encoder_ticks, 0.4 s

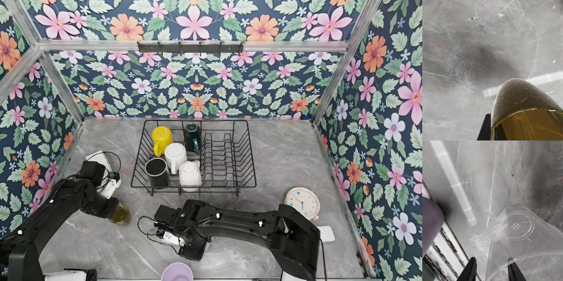R joints 69 100 74 -64 0 -5, 115 -16 77, -1 -1 -100, 96 -26 0, 33. L joints -2 75 47 -51 4 12, 243 287 72, 18 -5 -98, -26 -97 1, 5. Camera -115 -57 900, 63 -1 -78, -1 -100 1
2828,3190,2887,1315,2045,1986,33,2020,2900,2586,1466,2089,2179,5

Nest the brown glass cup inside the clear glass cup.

2820,3173,2921,1246,2026,1985,34,2015,2896,2597,1436,2086,2173,0
